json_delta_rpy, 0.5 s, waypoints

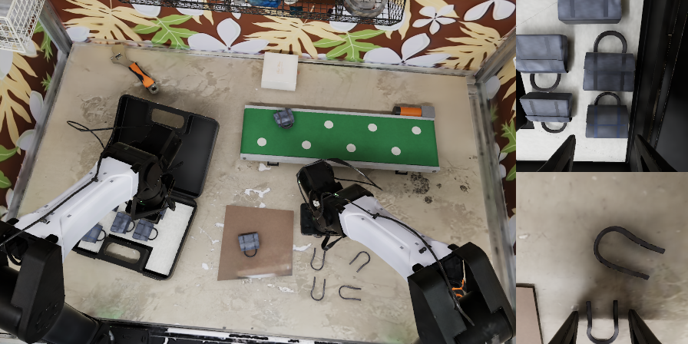R 290 -136 14, 14 1 -99, 8 -100 0, 47. L 291 232 53, 1 10 -99, 98 -20 -1, 55. Camera 62 -3 875, 37 2 -93, 8 -100 1

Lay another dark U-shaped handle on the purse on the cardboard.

{"right": {"position": {"x": -2.2, "y": -0.3, "z": 1.0}, "rotation": {"roll": -0.1, "pitch": 0.3, "yaw": 0.2}}, "left": {"position": {"x": 0.0, "y": 0.2, "z": 0.0}, "rotation": {"roll": -0.1, "pitch": 0.0, "yaw": 0.1}}}
